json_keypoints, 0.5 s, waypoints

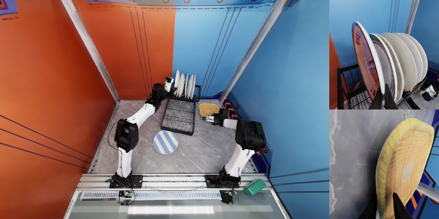R 490 -393 25, 70 -6 -72, 71 -5 70, 27. L 548 -21 328, 69 -73 -6, -72 -69 8, 6. Camera -56 58 795, 65 0 -76, 0 -100 0
{"right": {"points": [406.5, -386.3, 111.3, 473.4, -392.2, 9.1, 506.7, -394.8, 41.7]}, "left": {"points": [465.7, 66.3, 335.1, 538.6, -29.6, 328.6, 557.3, -11.7, 326.5]}}

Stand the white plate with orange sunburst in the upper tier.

{"right": {"points": [408.6, -383.7, 110.8, 476.5, -389.4, 9.2, 510.2, -392.0, 43.1]}, "left": {"points": [467.1, 66.3, 319.6, 542.8, -26.9, 310.0, 557.1, -13.0, 308.4]}}
